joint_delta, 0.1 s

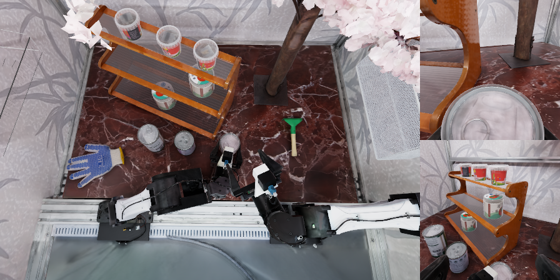R joints 95 39 28 1 69 9, 139 -94 278, 90 42 -6, 42 -91 1, 92. L joints -76 136 47 84 -63 -4, 247 -70 47, 97 -23 -5, -23 -97 -1, 72. Camera 20 -3 855, 29 1 -96, 1 -100 0

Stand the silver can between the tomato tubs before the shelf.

R500500500500500500501 L501502496499500501459
